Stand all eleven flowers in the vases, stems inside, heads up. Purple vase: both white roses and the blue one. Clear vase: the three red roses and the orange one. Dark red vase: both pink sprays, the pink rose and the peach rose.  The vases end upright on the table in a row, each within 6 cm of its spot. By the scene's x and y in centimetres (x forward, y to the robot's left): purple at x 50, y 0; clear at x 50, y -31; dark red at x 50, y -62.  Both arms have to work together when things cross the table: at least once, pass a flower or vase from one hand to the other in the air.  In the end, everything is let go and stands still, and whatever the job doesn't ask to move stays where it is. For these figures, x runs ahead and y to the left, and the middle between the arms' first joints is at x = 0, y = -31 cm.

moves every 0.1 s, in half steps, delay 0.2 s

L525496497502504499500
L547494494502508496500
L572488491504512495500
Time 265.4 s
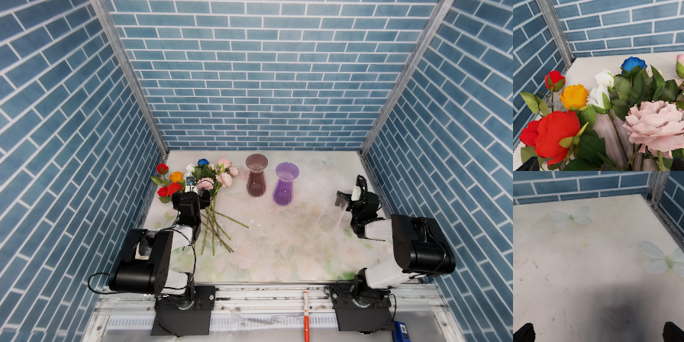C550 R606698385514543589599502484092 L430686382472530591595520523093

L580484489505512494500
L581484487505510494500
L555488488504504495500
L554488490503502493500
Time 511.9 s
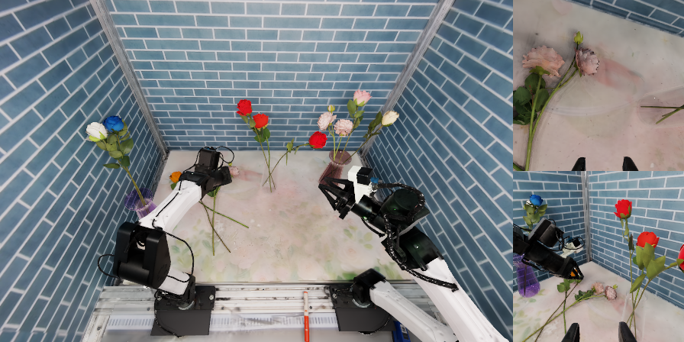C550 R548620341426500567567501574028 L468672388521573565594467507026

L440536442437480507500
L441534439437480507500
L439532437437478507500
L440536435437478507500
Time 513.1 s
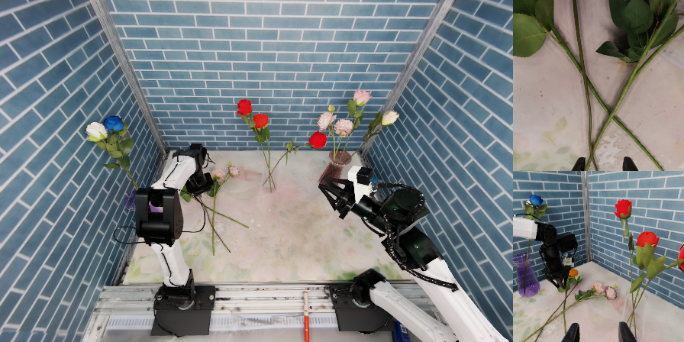C550 R548620341426500567567501574028 L444693378502600508590494543026

L493524469485494503500
L495522475488494501500
L494520477490494502500
L495520479490494502500
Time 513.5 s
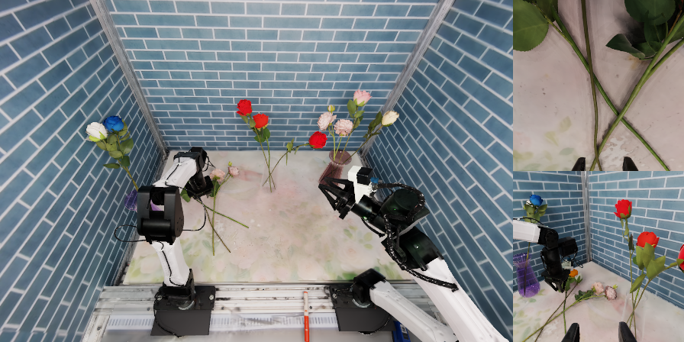C550 R548620341426500567567501574028 L444697376501600504590497544026

L495520479490494502500
L497514478490494502500
L496508476490494500500
L497504478491494501500
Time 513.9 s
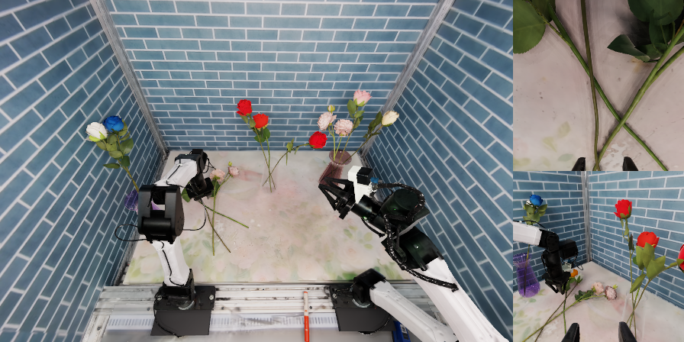C550 R548620341426500567567501574028 L443700376501600504590497544026

L496502476490494500500
L497502475488494501500
L497500475488494501500
L498500477488494501500
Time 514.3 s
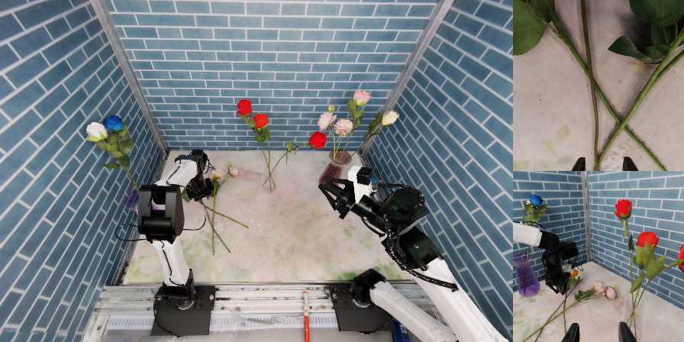C550 R548620341426500567567501574028 L443700376501600504590497544026

L499500481491496501500
L498500487494498502500
L498500494
hold
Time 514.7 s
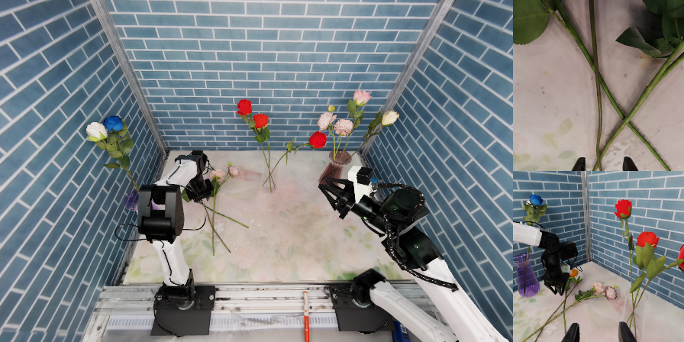C550 R548620341426500567567501574028 L443701374501600500589499546026

hold
hold
hold
hold
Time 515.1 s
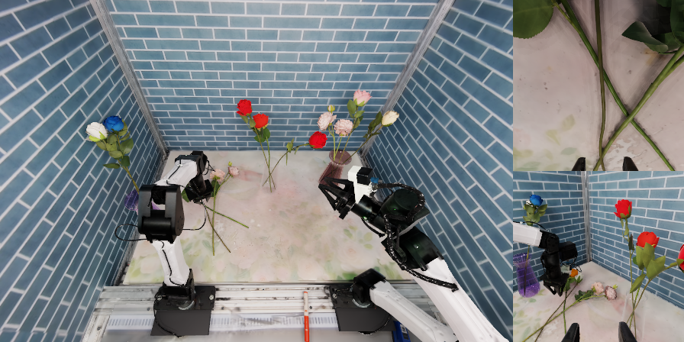C550 R548620341426500567567501574028 L443701373500600499588500547026

L503516505504500499490
L505532507506500498490
L505552504506500498495
L506560505506500498500
L507546510506500498500
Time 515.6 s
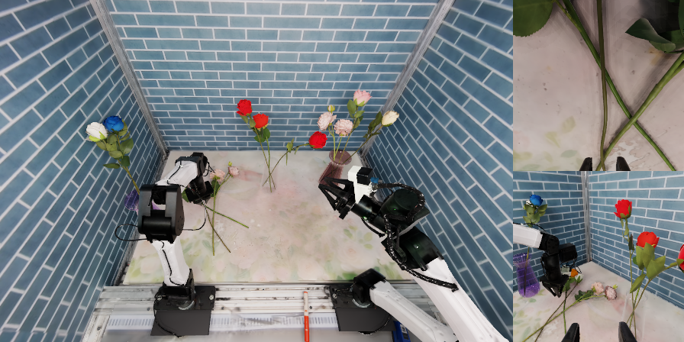C550 R548620341426500567567501574028 L443704372500600498588501547017

L506540513506500498500
L505536514507500500500
L506536508506500498500
L505528507
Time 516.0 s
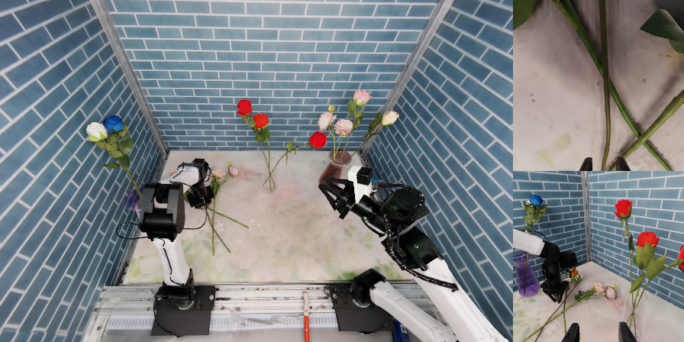C550 R548620341426500567567501574028 L443711372500600498588500547017

L505522507
L506520508
L505522504
L504520502
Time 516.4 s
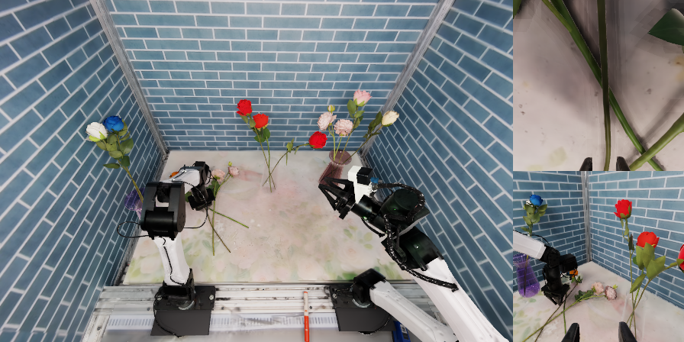C550 R548620341426500567567501574028 L443715372500600499588500547017

L506520501502500499500
L506520501
L504520499
L504516499
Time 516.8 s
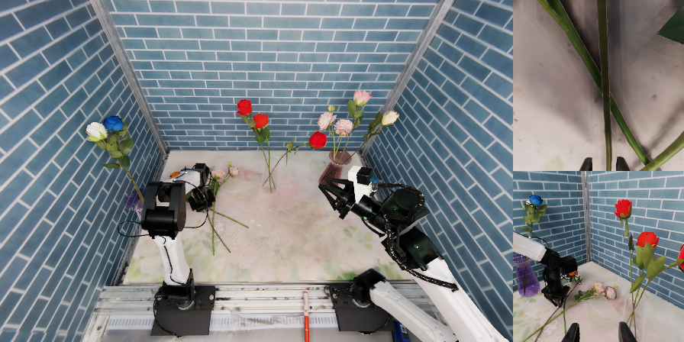C550 R548620341426500567567501574028 L443717372500600499588500547017

L506510501
L505506504
L504506502
L506506501
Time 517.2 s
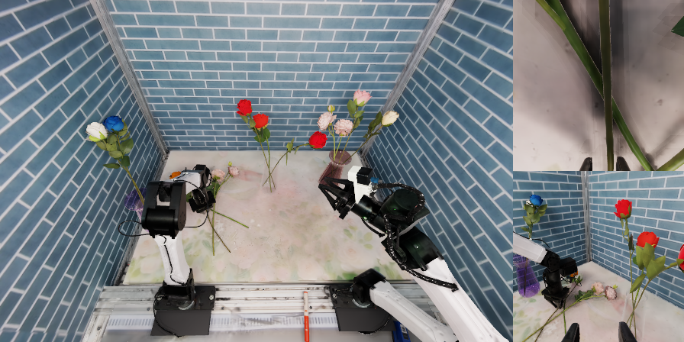C550 R548620341426500567567501574028 L443719372500600499588500547017

L506504501
L503504501
hold
hold
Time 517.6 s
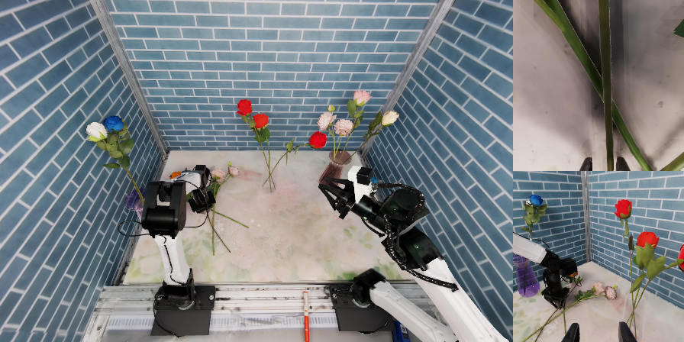C550 R548620341426500567567501574028 L443719372500600500588500548017

hold
hold
L502500499497500499484
L502500499497500499484
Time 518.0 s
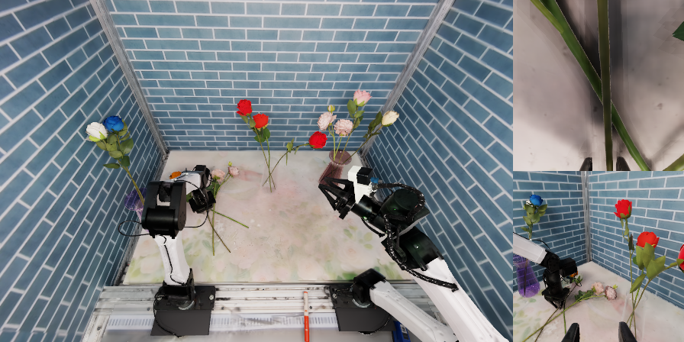C550 R548620341426500567567501574028 L443719372500600500588500548017

hold
hold
hold
hold
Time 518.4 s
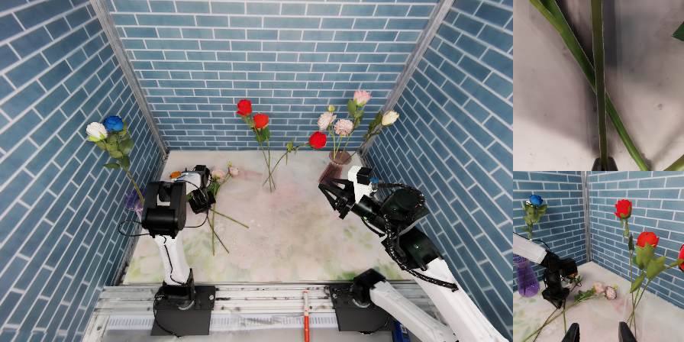C550 R548620341426500567567501574028 L443720372500600500588500548002

L501478502
L502456499
L502412499
L500376500
L495344493513502505500
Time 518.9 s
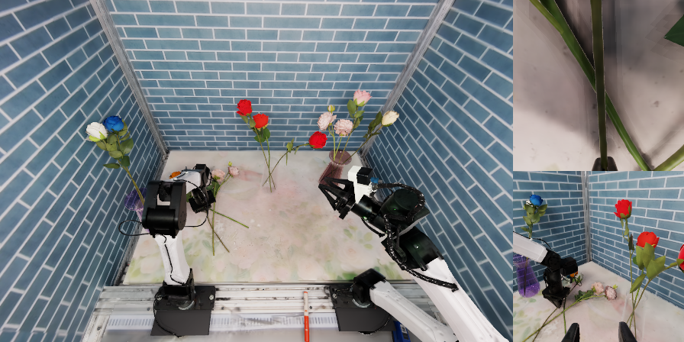C550 R548620341426500567567501574028 L443718372501600498588500548002

L491330484523502508499
L483348468530500516500
L477372467538500523500
L473394468543500526500
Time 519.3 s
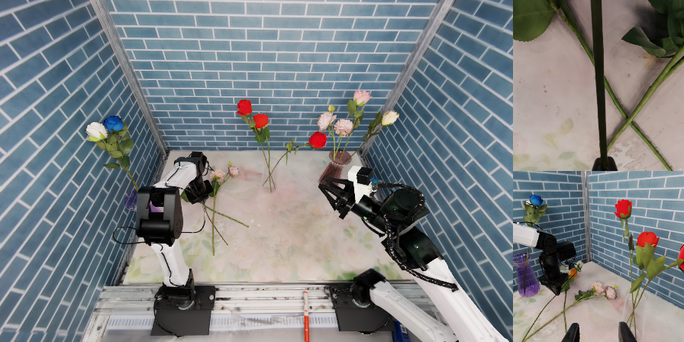C550 R548620341426500567567501574028 L442698373500600505588498548002

L470410467544500528500
L464406476548498530500
L461398486553498531500
L456388486554498533500
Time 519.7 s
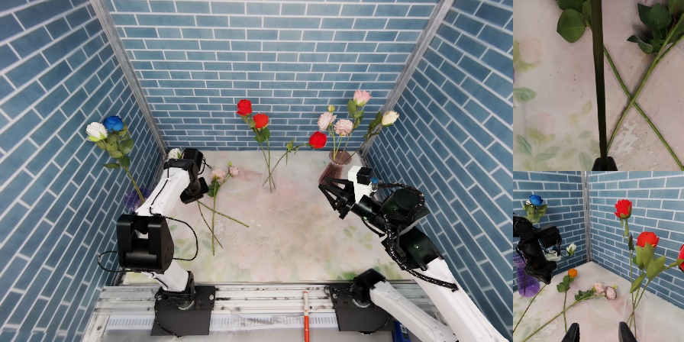C550 R548620341426500567567501574028 L440682367490597523588498547002

L454382483554498533500
L451376483554498536500
L451374478552498537500
L450368477552498540500
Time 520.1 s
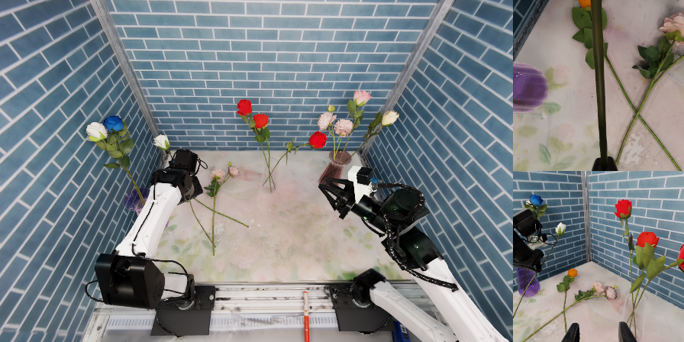C550 R548620341426500567567501574028 L434666362478587544588498548002

L446364474552498540500
L445360473552498540500
L443352471552498540500
L442346469553496541500
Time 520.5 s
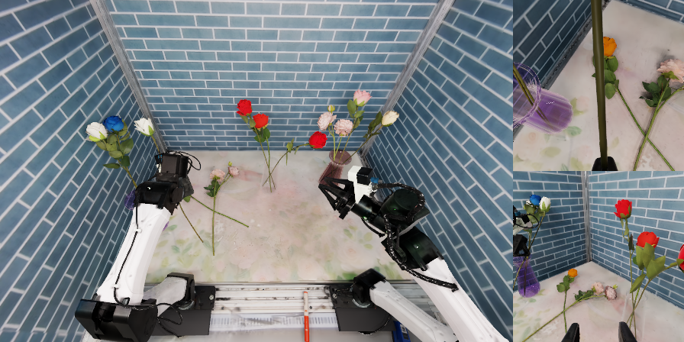C550 R548620341426500567567501574028 L428649357465571562588501548002

L438336467555494540500
L435330462557494541500
L450366474546496531500
L453366471546496531500
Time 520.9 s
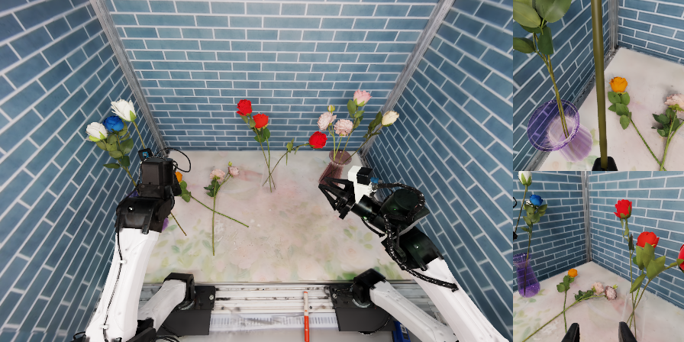C550 R548620341426500567567501574028 L421632352455551574587506549002

L453356467547500533500
L443342459551500538500
L464362466544504532500
L466366487546508534500
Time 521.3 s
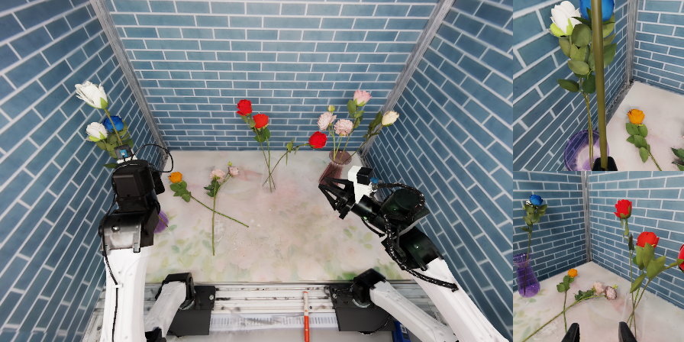C550 R548620341426500567567501574028 L411617346446532577583509555002

L458374510544512535500
L446396523539506531500
L462418541532512529500
L487438551524516525500
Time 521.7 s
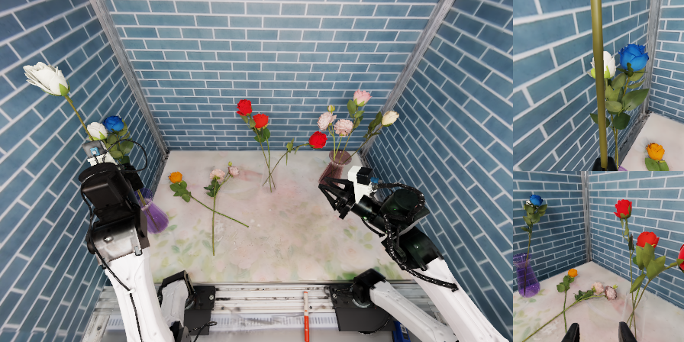C550 R548620341426500567567501574028 L400604343438515577579509561002

L489448537520512522500
L491446518519506521500
L494450509518504519500
L497452507517504517500
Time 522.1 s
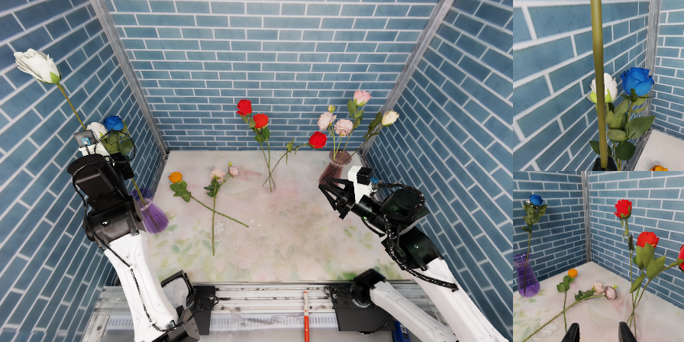C550 R548620341426500567567501574028 L395602351442508581581510557002

L496458505516502516500
L496462505515502514500
L496464505515500514500
L495464503515500514500
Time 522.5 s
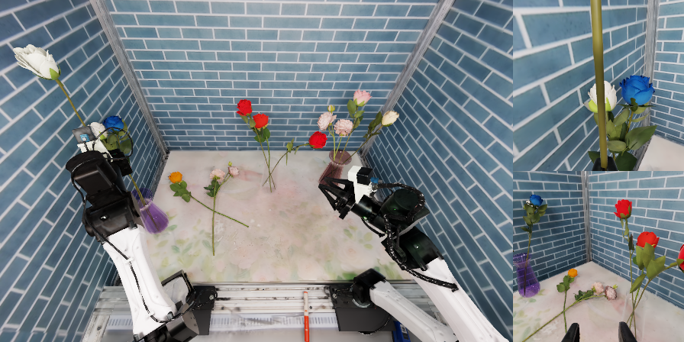C550 R548620341426500567567501574028 L393601354443506582582510556002

L496464501515500514500
L499462496515500514500
L502460492515500514500
L503460491515500514500
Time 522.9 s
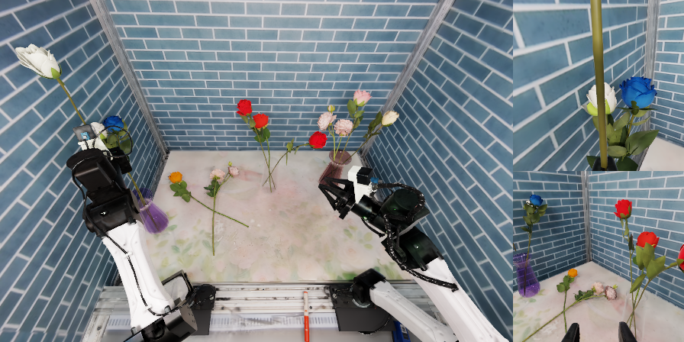C550 R548620341426500567567501574028 L392602356443506582582510556002

L505458489515500514500
L505460489515500514500
L505462487514500513500
L505464487511500512500
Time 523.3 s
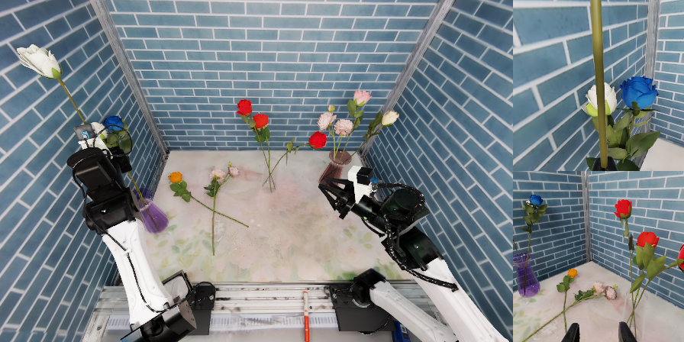C550 R548620341426500567567501574028 L391602357443506582582510556002

L506466488510500510500
L505476494507500507500
L502488499
hold
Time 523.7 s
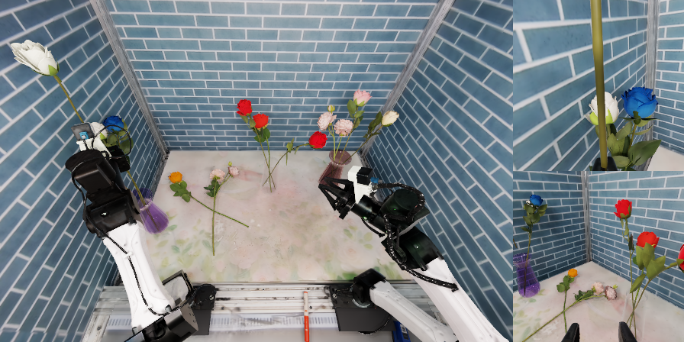C550 R548620341426500567567501574028 L391598356443500582581511557002

hold
L499504503
L498504501
L498504501
L499504503
L498504501
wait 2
L499520503
L498538504502500499500
L496568508
L496576505
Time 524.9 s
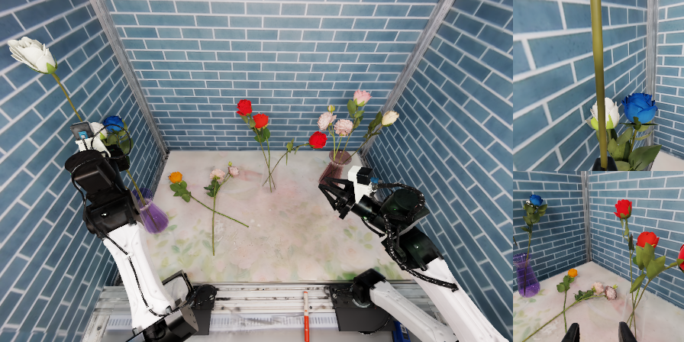C550 R548620341426500567567501574028 L391598356443498582581512557002

L499548503507500503500
L500540500508500504500
L498540501509498506500
L500538500507498507500
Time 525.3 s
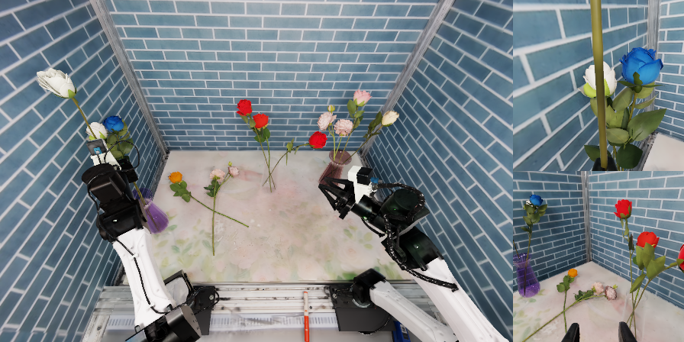C550 R548620341426500567567501574028 L390613358443504582582512556002

L504546502505496511500
L511548505503496518500
L512536504503496518500
L519536504500494524500
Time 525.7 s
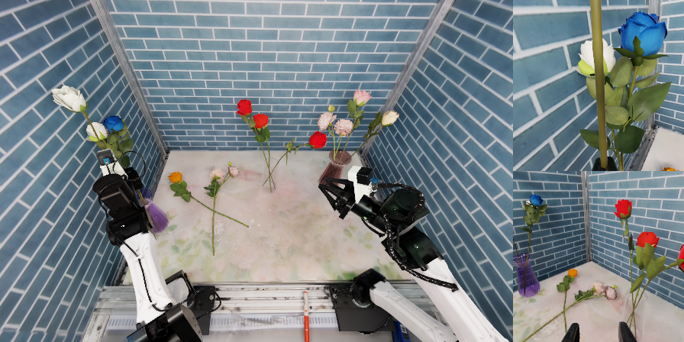C550 R548620341426500567567501574028 L391626359443504582581514556002

L526534506499494530500
L527528503499494527500
L527530503499494530500
L531526506501492533500
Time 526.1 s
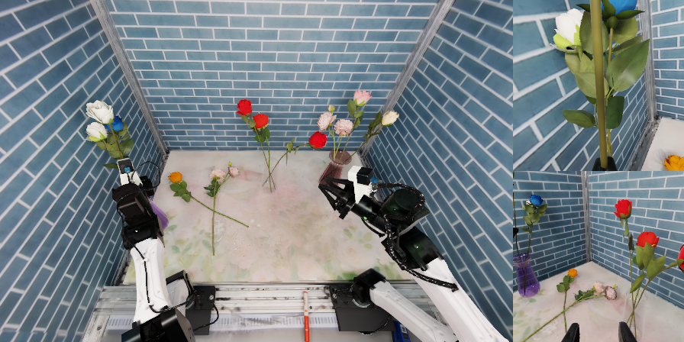C550 R548620341426500567567501574028 L395635361443503582580523555002

L526518502502494528500
L522526500503494525500
L516530499504494524500
L513528498504496517500
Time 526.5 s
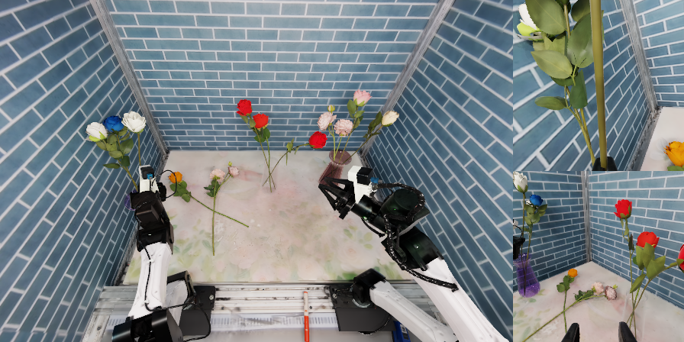C550 R548620341426500567567501574028 L401643363444500583577535553002

L510530498505498514500
L504524495508498512500
L507532495507498510500
L507514495507500507500
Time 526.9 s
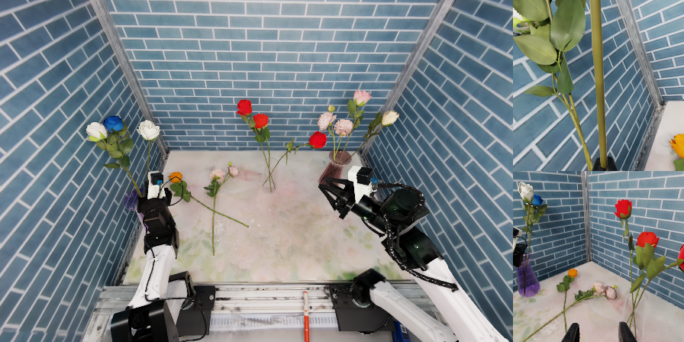C550 R548620341426500567567501574028 L403652363443497582574542553002

L504504495508500504500
L501500494508500504500
L501512494
L499518496501500502500
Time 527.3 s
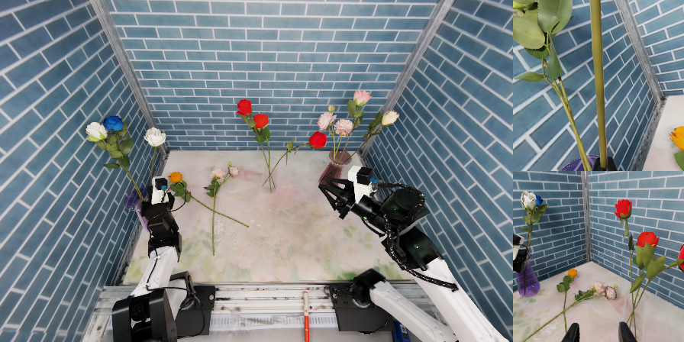C550 R548620341426500567567501574028 L403656363443495582573544553002

L501516494
L502514496
L502514496502500499500
L501516497
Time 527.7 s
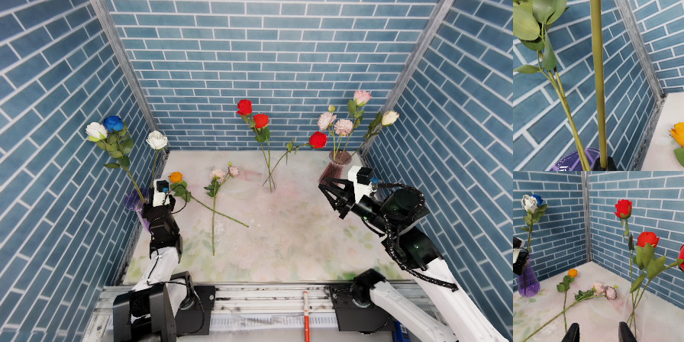C550 R548620341426500567567501574028 L403659363443496582572545553002

L501508497
L501508497
L503508498
L503506498
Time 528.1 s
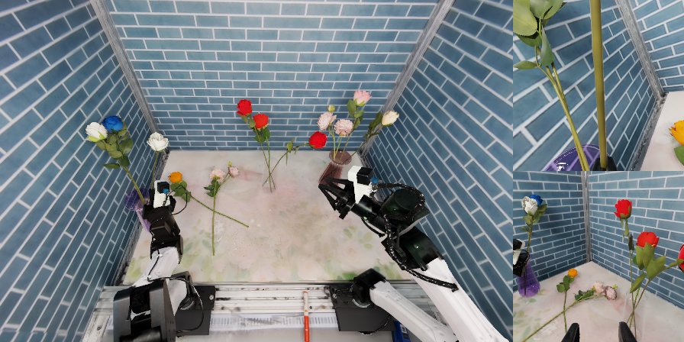C550 R548620341426500567567501574028 L403660363443496582572545553002

L502506496
L501508497
L501508497
L502506499
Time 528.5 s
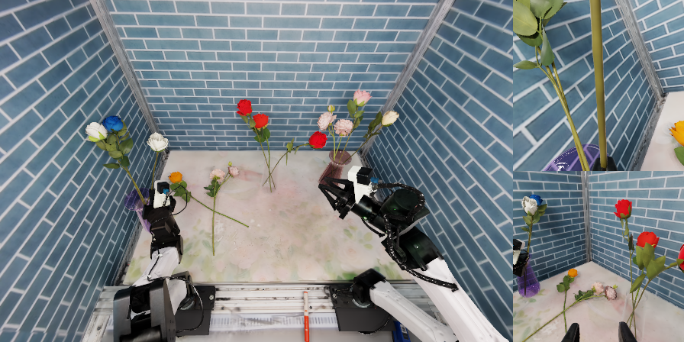C550 R548620341426500567567501574028 L403660362443495582572545553002

L502506499
L502506499
L500506500
L500504500
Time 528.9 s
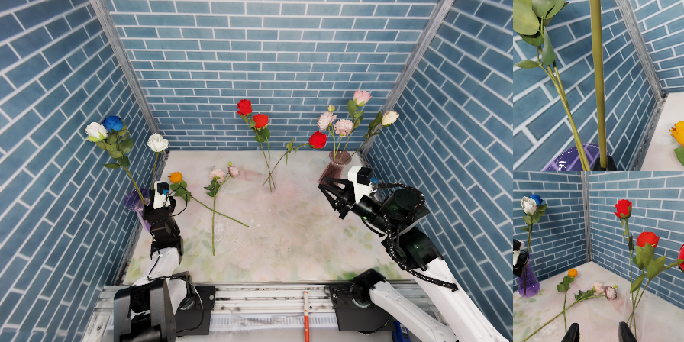C550 R548620341426500567567501574028 L403660362442495582572544554002

hold
hold
L500502500498500501526
L500502500498500501526
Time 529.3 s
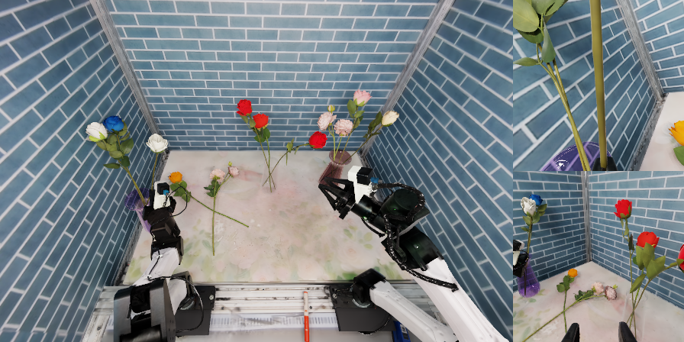C550 R548620341426500567567501574028 L403660362442495582572544554002

L500502500498500501517
hold
hold
hold
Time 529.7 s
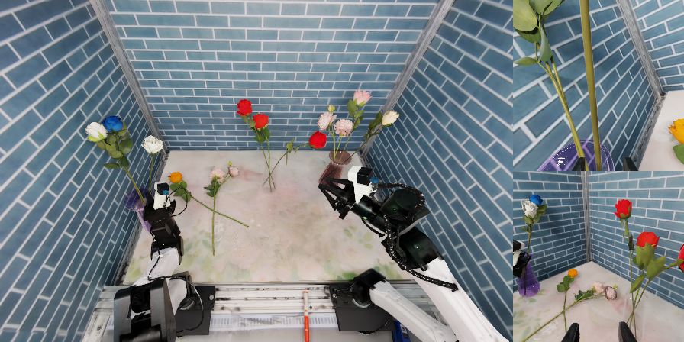C550 R548620341426500567567501574028 L403661362442496582572544553027

L514496481
L527494462
L542496442496500498500
L549502434489498495500
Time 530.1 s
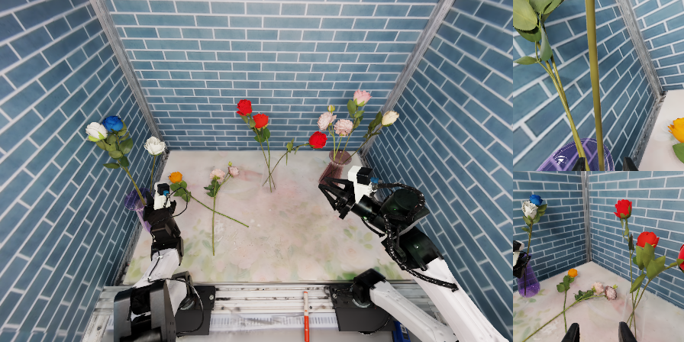C550 R548620341426500567567501574028 L404661361443495582573544553027

L548522433480496492500
L526542453473492492500
L518564477456490486500
L521564495449490479500
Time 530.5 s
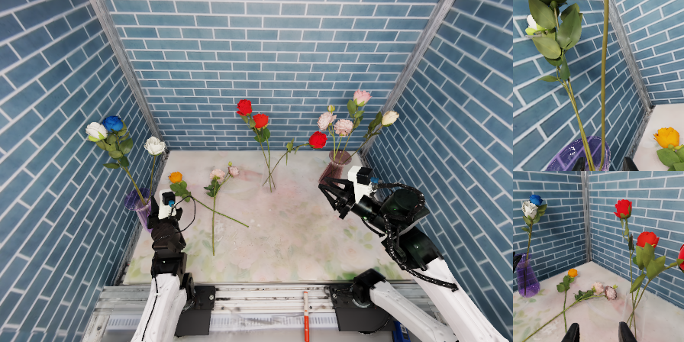C550 R548620341426500567567501574028 L415654351448490585576540551027

L532544504450494474500
L530536508451494471500
L526542509451492471500
L527546508449494469500
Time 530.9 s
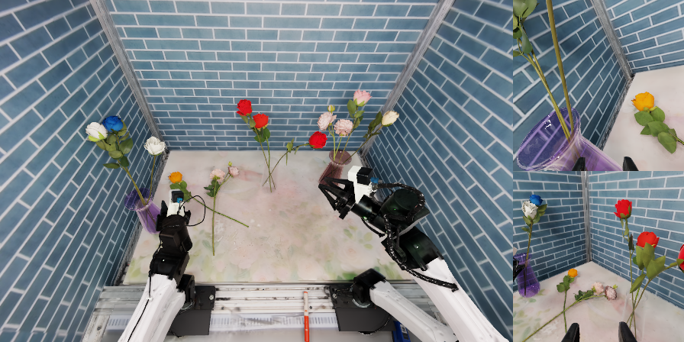C550 R548620341426500567567501574028 L421662352450515585581543540027

L533542509452496470500
L537538508454496469500
L543536509456500468500
L544536511454500466500
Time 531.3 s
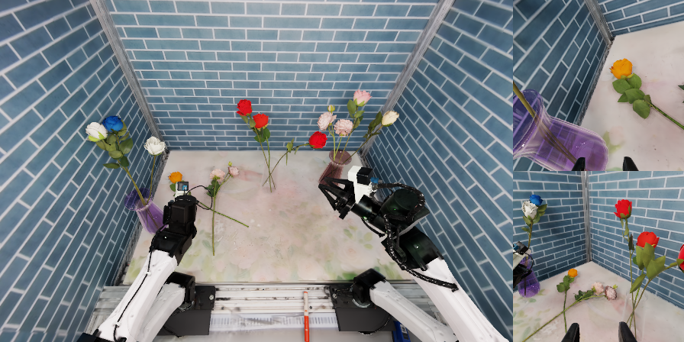C550 R548620341426500567567501574028 L426668356454544577587541529027

L546534510454500466500
L546532510454502466500
L547532509454502466500
L546528507456502468500
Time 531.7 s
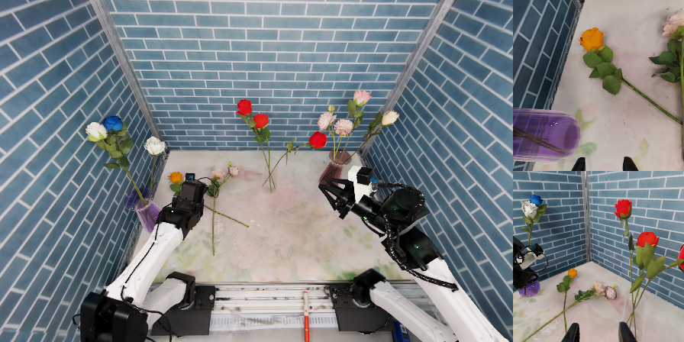C550 R548620341426500567567501574028 L434675360464568564593533518027

L546526510456502468500
L545528508454502469500
L543536506453502467500
L545540505453502467500
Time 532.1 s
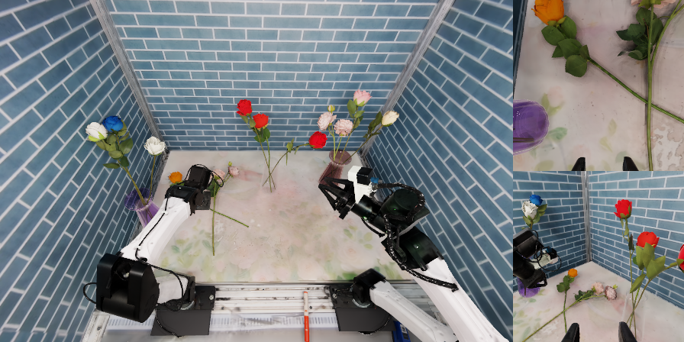C550 R548620341426500567567501574028 L442680363478586547597521509027

L538554503459502472500
L532556497465502478500
L524552496474500484500
L516540501481500486500
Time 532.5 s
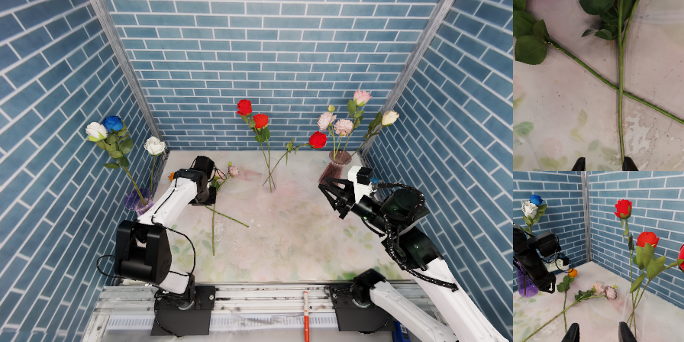C550 R548620341426500567567501574028 L448689366492596527600507503027

L511524505489498491500
L503520508494498495500
L501516509
L498518508
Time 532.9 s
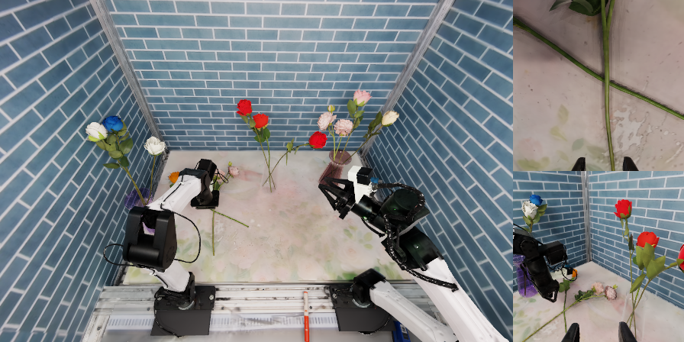C550 R548620341426500567567501574028 L451696365498599516600501502027

L496522505
L493526500
L494528499
L493528500
